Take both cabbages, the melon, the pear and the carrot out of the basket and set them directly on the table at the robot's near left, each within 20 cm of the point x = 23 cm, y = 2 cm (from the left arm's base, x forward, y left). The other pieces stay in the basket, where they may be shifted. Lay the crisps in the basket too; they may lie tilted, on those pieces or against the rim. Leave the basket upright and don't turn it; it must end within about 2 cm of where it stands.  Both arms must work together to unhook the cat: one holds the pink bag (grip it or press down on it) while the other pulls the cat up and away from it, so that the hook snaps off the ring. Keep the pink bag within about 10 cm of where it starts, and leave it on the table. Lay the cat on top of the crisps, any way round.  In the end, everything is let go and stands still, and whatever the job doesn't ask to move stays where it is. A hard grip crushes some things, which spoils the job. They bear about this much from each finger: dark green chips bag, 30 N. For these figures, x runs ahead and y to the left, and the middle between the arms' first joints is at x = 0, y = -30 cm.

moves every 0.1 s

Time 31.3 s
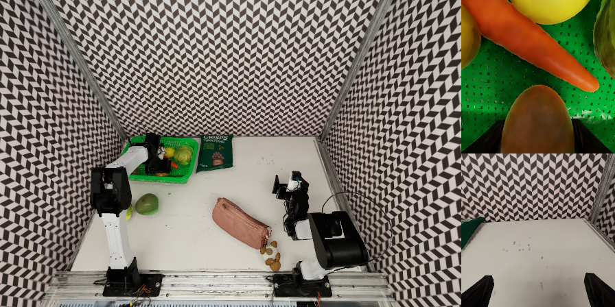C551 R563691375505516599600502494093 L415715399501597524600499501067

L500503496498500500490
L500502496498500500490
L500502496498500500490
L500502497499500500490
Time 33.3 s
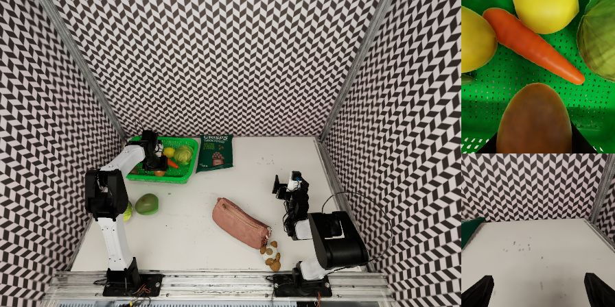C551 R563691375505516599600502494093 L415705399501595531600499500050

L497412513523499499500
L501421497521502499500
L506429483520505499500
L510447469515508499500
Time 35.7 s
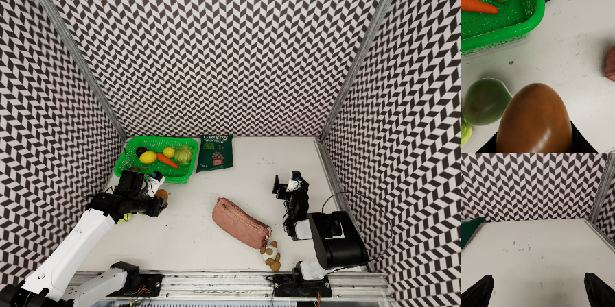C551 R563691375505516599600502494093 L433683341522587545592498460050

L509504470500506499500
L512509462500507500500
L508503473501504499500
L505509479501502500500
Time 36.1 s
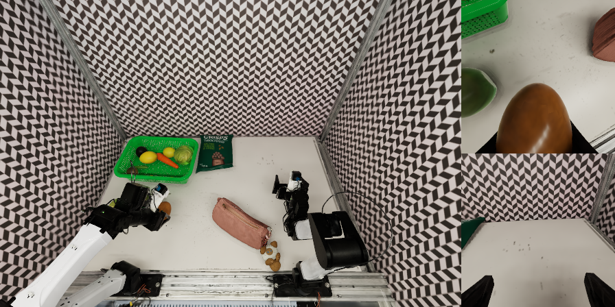C551 R563691375505516599600502494093 L436687330525588540587497451050

L504518482500500500500
L506527479499501501500
L507528485500500500500
L506528494502498499500
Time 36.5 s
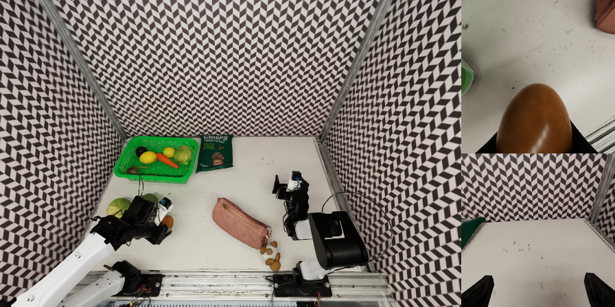C551 R563691375505516599600502494093 L437700321523592532585497447050

L505527500503497499500
L505516504504497498500
L506511508504497499500
L507508510503497499500
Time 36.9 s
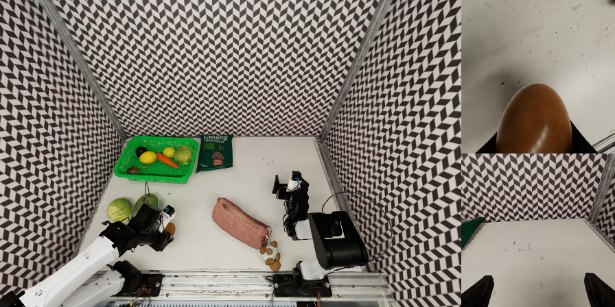C551 R563691375505516599600502494093 L437709318521593530585498447050

L506510508501498500500
L505510507500498501500
L505506507501498500500
L505500508503497499500
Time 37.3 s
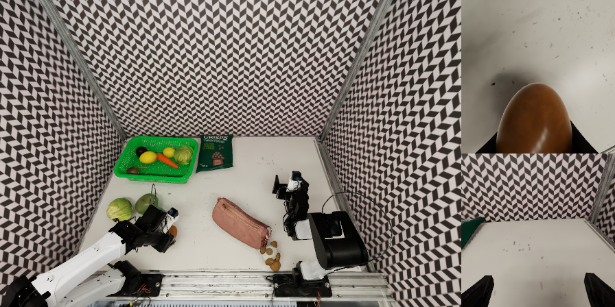C551 R563691375505516599600502494093 L437715318518595525585498447050

L504500508501497499500
L504500509500497500500
L504502508498498502500
L504501508497498502500
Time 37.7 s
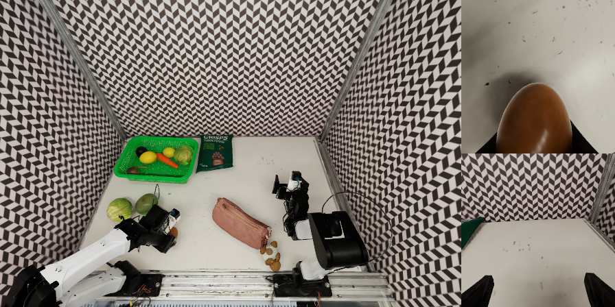C551 R563691375505516599600502494093 L438717317515597520585498447051

L504499510498498502500
L503500507
L503498506
L502498505
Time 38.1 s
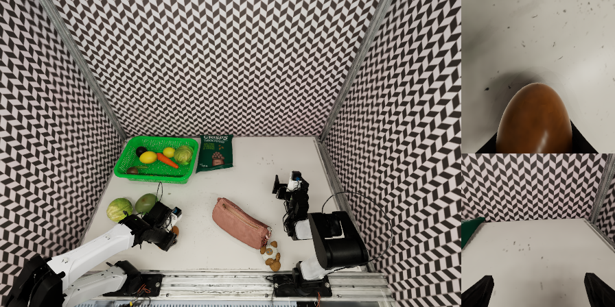C551 R563691375505516599600502494093 L438717318513597518585498447051

L501498505
L501498505502497499500
L501498505502497499522
L502498505501498499522
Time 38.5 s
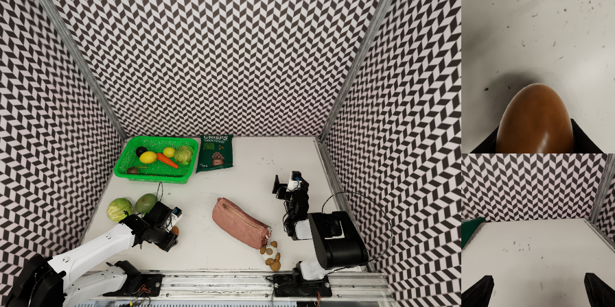C551 R563691375505516599600502494093 L438718318513598517585498447064

L501498504501498500514
L502495505502498499500
L502495505502498499500
L502495505
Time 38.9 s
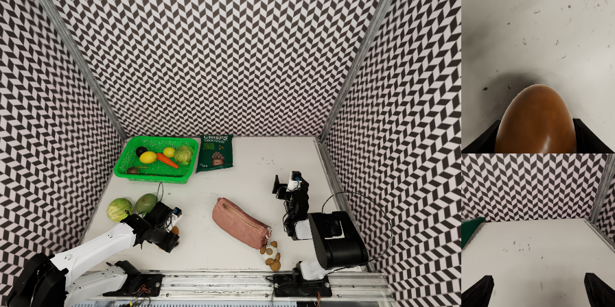C551 R563691375505516599600502494093 L438718318512598517586498448071

L502495504
L502495504
L502496503
L501497502
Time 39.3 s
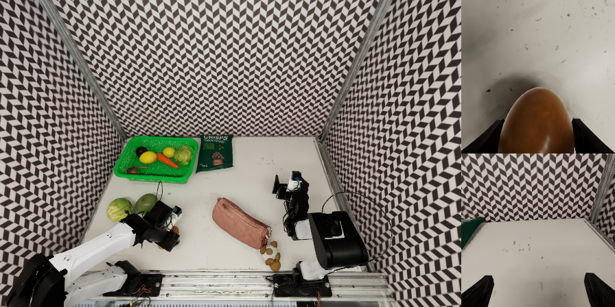C551 R563691375505516599600502494093 L438717319513597519586499449071

hold
hold
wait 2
L500477500506501496500
L500453500512501492500
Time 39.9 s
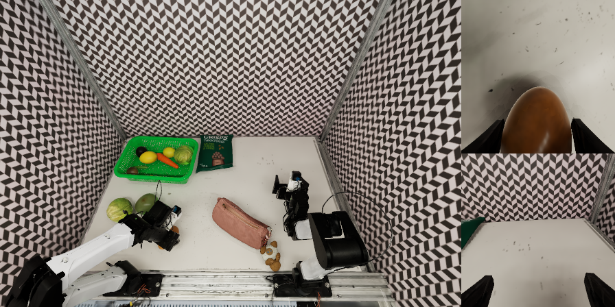C551 R563691375505516599600502494093 L439714320515596523586498449071

L501433503517501490500
L499430504516502491500
L496453511509504497518
L494473520504506503518
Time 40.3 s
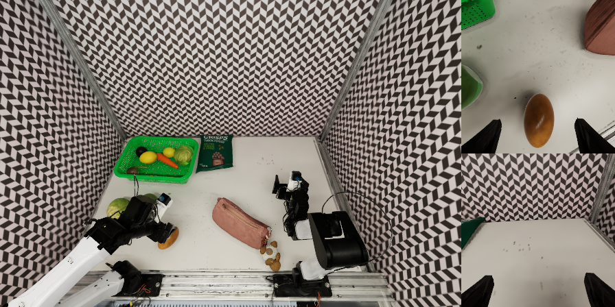C551 R563691375505516599600502494093 L439690325526586544586499449084

L495486529502508506510
L500494521501509504500
L504496526502511504500
L505497533503512504500
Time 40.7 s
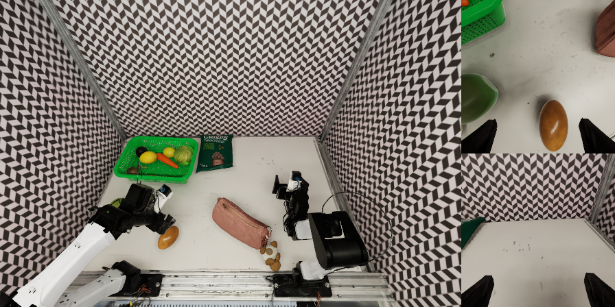C551 R563691375505516599600502494093 L437688333522588542584504446089

L505495545504512505500
L506496538504510504500
L506497538504511504500
L505494540505511504500
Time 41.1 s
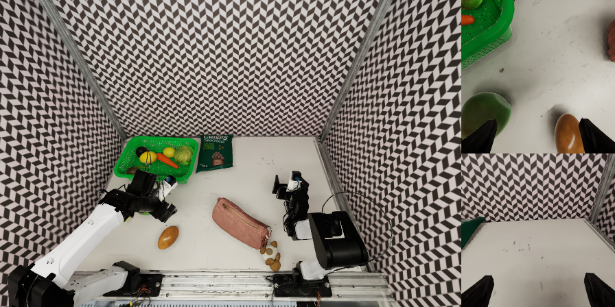C551 R563691375505516599600502494093 L437688344520589540580509440089

L504495549505511505500
L505498538504510504500
L504499537504511504500
L503498539504511505500
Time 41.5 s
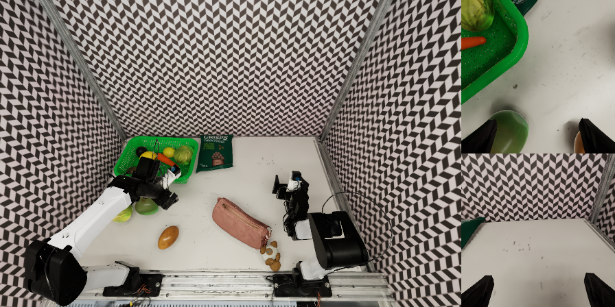C551 R563691375505516599600502494093 L438687356518590541575515435089

L503498548504511506500
L503500538503509504500
L502500537503509505500
L501500538503510506500
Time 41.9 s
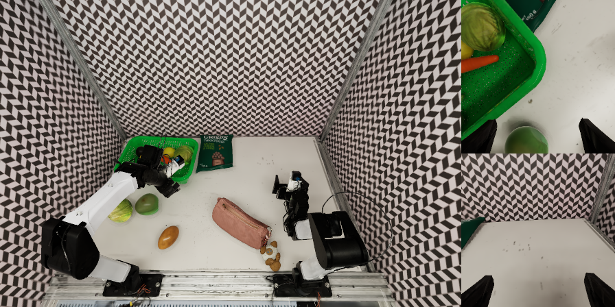C551 R563691375505516599600502494093 L438685369516589542569520430089

L501501546503510507500
L499505534501509506500
L498506533500508506500
L498505536500509507500
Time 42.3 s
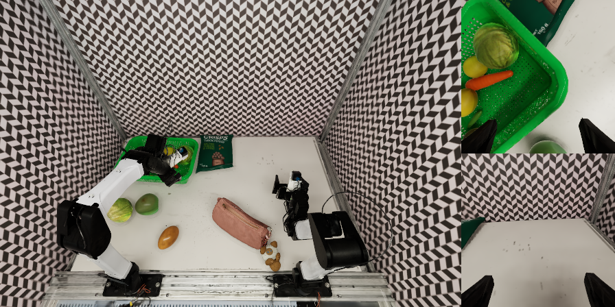C551 R563691375505516599600502494093 L439684381515589544563526427089

L499504544501510508500
L498508532500508507500
L497514529499508507500
L497516531498508507500
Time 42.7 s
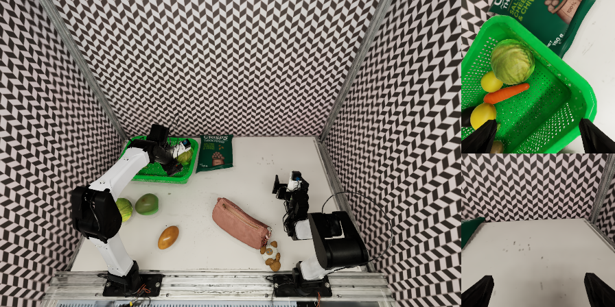C551 R563691375505516599600502494093 L439684393512588546556532423089

L497517539499508507500
L497518531498507506500
L497522522497506506500
L497523517497506505500
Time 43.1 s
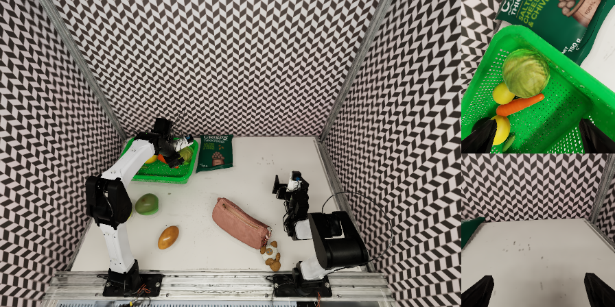C551 R563691375505516599600502494093 L438686404510588546550535421089

L498523517498505504500
L498524516498505504500
L498521514498504503500
L499518513499503502500
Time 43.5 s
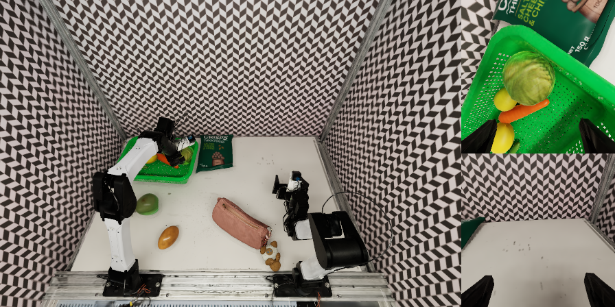C551 R563691375505516599600502494093 L438690408509589545547536419089

L499516512499503502500
L498516511499503502500
L498517512499503502500
L498518511499503501500
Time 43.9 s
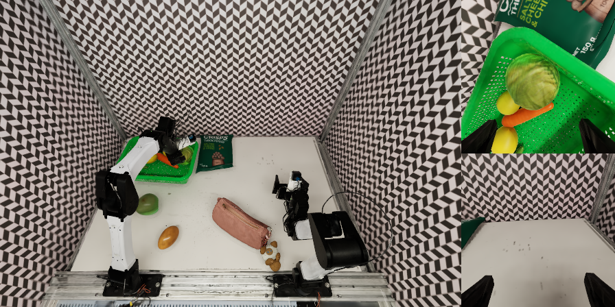C551 R563691375505516599600502494093 L438691410508589546545537419089

L498517509
L499515507
L500512506
L501511506
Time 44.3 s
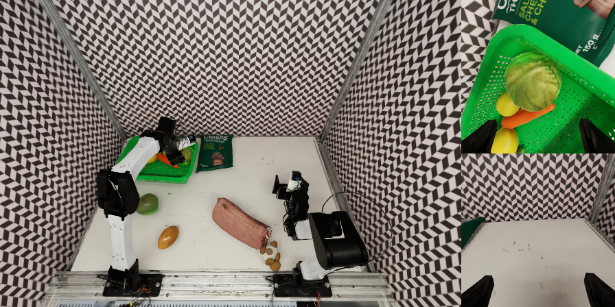C551 R563691375505516599600502494093 L438692411508589545544537419089

L501511506
L501511504
L501507502
L502502501
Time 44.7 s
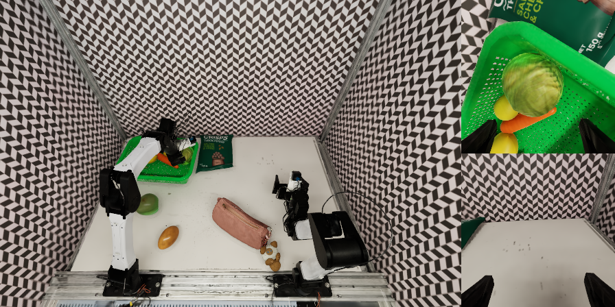C551 R563691375505516599600502494093 L438695412508589545543537418089

hold
hold
hold
hold
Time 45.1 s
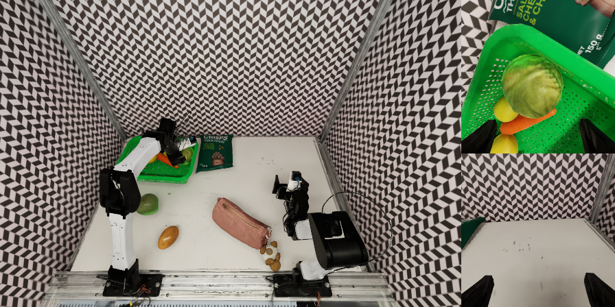C551 R563691375505516599600502494093 L438695412509589545543537418089

hold
L500511506499499501500
L501522511498499501500
L500522511
L500526510
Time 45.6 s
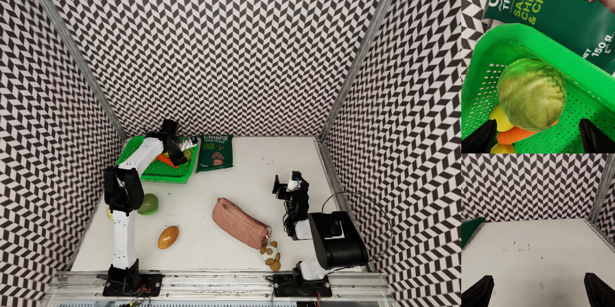C551 R563691375505516599600502494093 L439701415509590543543535417089

L499521509
L499516512500499501500
L499511510
L498510509
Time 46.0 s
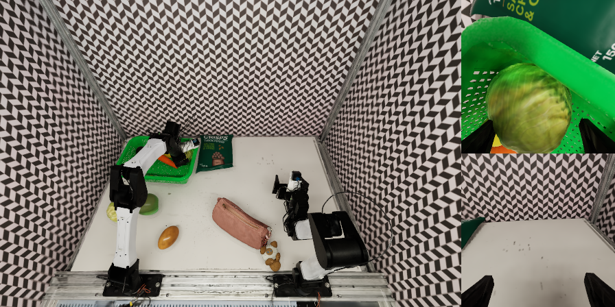C551 R563691375505516599600502494093 L439706418509590542543535417089

L498510506
L498511505
L498512504498499501500
L498513502
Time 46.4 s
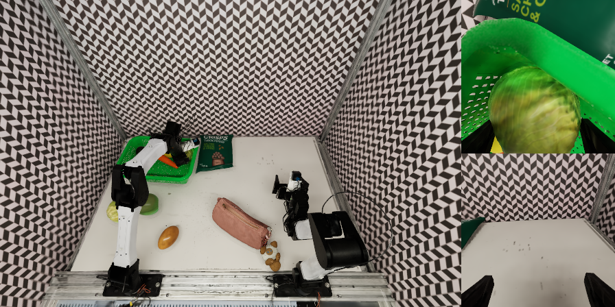C551 R563691375505516599600502494093 L439707421508590544543536417089

L499514501497500501500
L499515499496500501500
L499514498496500501500
L499513496496500501500
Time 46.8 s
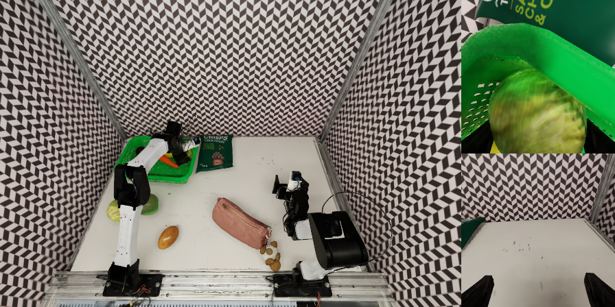C551 R563691375505516599600502494093 L439708423509589544543537418089

L498513493495500501500
L498513493495500501495
L498513493495500501495
L498513493495500501495
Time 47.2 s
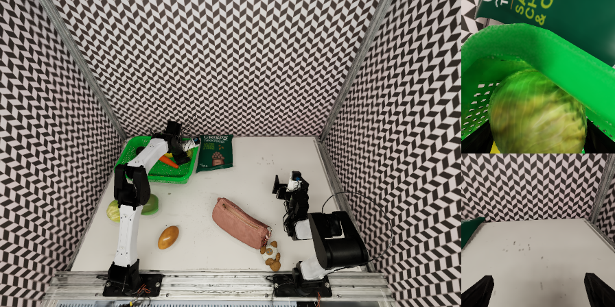C551 R563691375505516599600502494093 L439708423509589544543537418089

L498513493496500501505
L498513493496500501500
L498513493496500501500
L498512493496500501500
L498512493496500501500
L498512493496500501500
L498512493496500501500
L498512493496500501500
L498512493496500501500
L498512493496500501500
L495492493499499500500
L492472492502498500500
L490453491505498499500
L487433492509497499500
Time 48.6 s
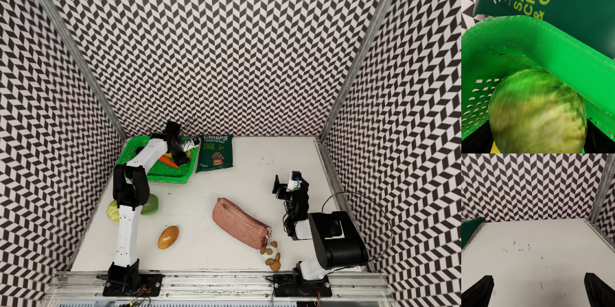C551 R563691375505516599600502494093 L438708421508590542544535417088

L487414495512497498500
L492416502515498498500
L498423507517499498500
L499414509519499497500
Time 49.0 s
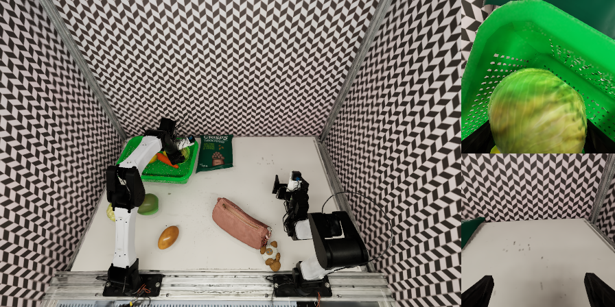C551 R563691375505516599600502494093 L434701418507591542545534418088

L500423509518499498500
L500428510517499498500
L498414502520497497500
L498418502519497497500
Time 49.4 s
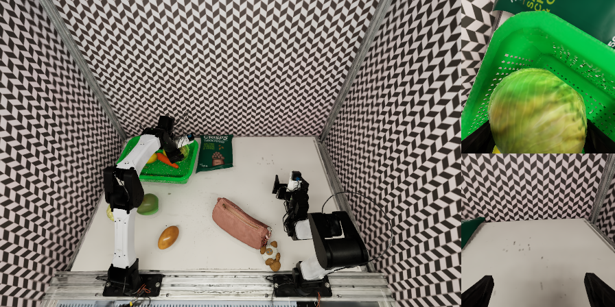C551 R563691375505516599600502494093 L434696417507590544545536418088

L499422502519498497500
L497415497520496496500
L498429497517496496500
L499434485517495496500
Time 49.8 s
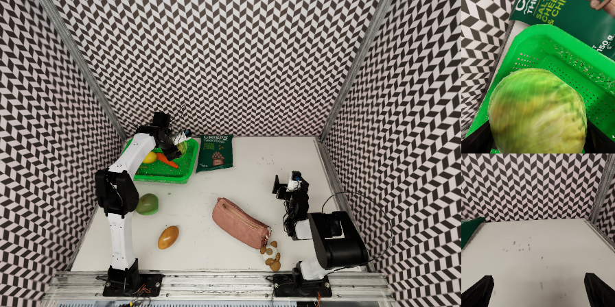C551 R563691375505516599600502494093 L434687414508587548546540421088

L502437475517493495500
L503440466517493494500
L506439469519492494500
L510441472520492493500
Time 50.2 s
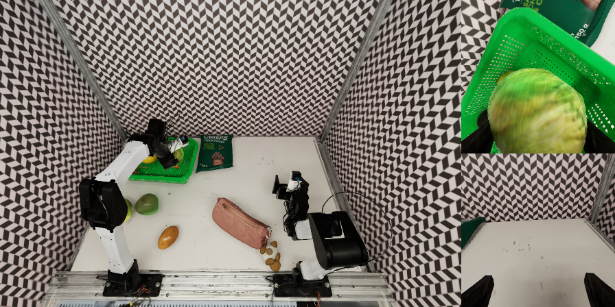C551 R563691375505516599600502494093 L433684399507588547551538423088

L511447472520492493500
L508451485519493494500
L506453484518492494500
L506453482518492493500
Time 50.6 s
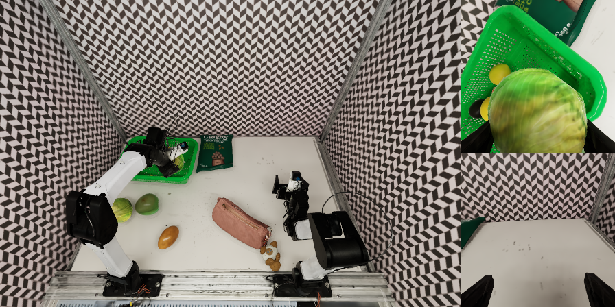C551 R563691375505516599600502494093 L435683389507587549555538426088

L507456471517492493500
L507454481518493494500
L507454482518493493500
L506458481518492493500
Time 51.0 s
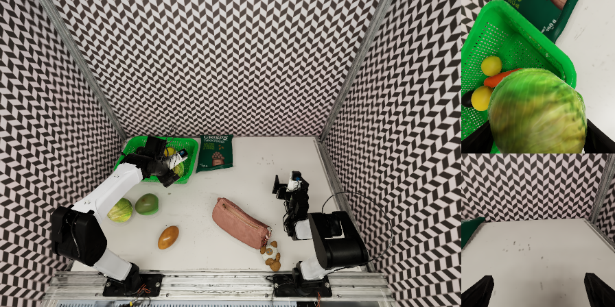C551 R563691375505516599600502494093 L436682377507586551558538428088

L506463471516491493500
L506461481516492493500
L506464482516492493500
L504472479514492493500
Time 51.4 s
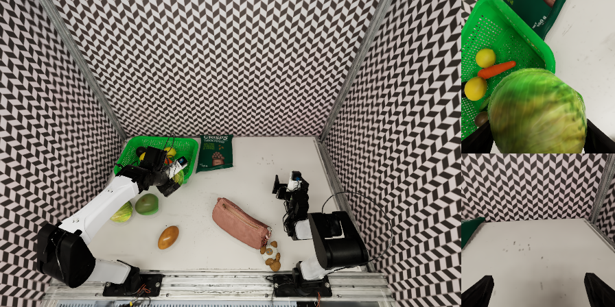C551 R563691375505516599600502494093 L438682367506585553562538431088

L505480469512492494500
L504474481513493494500
L503481488512493495500
L502493491509493496500
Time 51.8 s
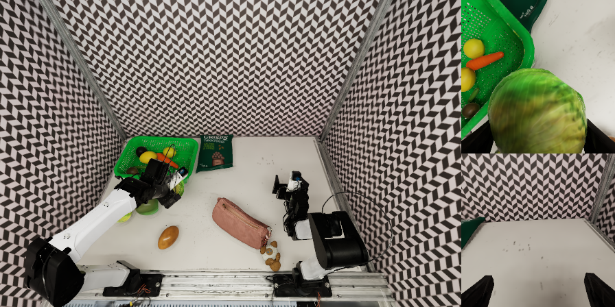C551 R563691375505516599600502494093 L439686357505586551563537432088

L502505486507493497500
L504509492507495498500
L504508501508495498500
L504506509509495497500
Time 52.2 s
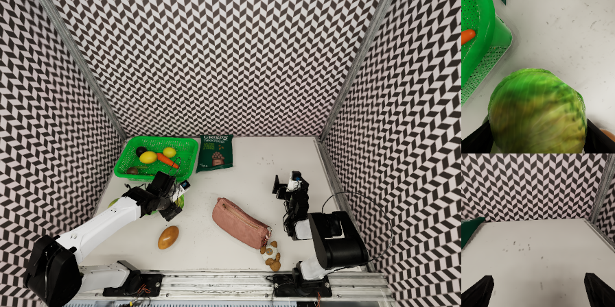C551 R563691375505516599600502494093 L438699349500590544563534430088

L506499514510496497500
L507499515509497497500
L508496516509497497500
L507496515509497497500
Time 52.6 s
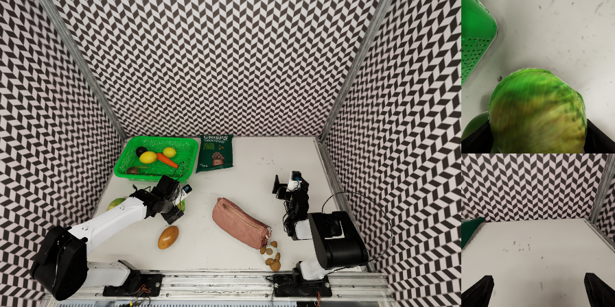C551 R563691375505516599600502494093 L438706348497592539563532429088

L507495514509498498500
L507492515509498498500
L507486516510498497500
L507486516510497497500
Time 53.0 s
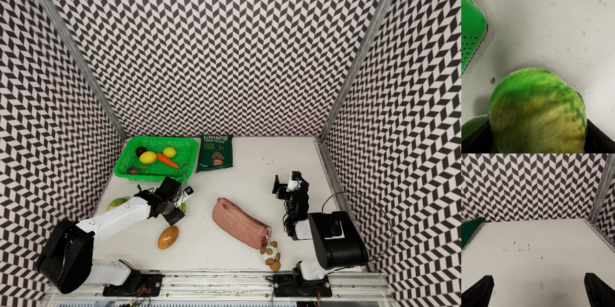C551 R563691375505516599600502494093 L438710348496592538562532428088

L506488514508498497500
L506491513507498498500
L505494511505498498500
L505497508503498499500
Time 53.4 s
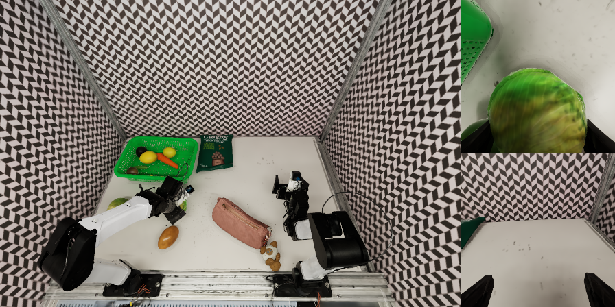C551 R563691375505516599600502494093 L439710351495591541562535430088

L504497506502498499500
L504496503
L503496500
L503496499
